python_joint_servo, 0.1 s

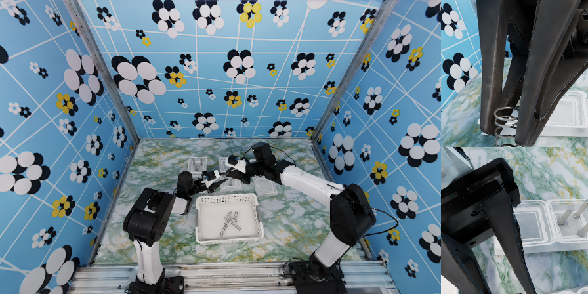R joints 27 99 71 -14 -37 -38, 367 -6 194, 26 81 -53, 97 -22 14, 15. L joints -22 112 45 67 50 18, 370 17 163, 30 -95 -2, -91 -28 -29, 28. Camera -74 84 878, 66 -7 -75, -10 -99 1
right.servo_j([0.476, 1.721, 1.245, -0.245, -0.648, -0.655])
right.gripper.move(0.015)
left.servo_j([-0.384, 1.960, 0.784, 1.163, 0.878, 0.320])
left.gripper.move(0.028)

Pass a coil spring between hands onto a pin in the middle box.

right.servo_j([0.476, 1.721, 1.239, -0.245, -0.648, -0.655])
right.gripper.move(0.000)
left.servo_j([-0.372, 1.952, 0.768, 1.169, 0.891, 0.321])
left.gripper.move(0.035)
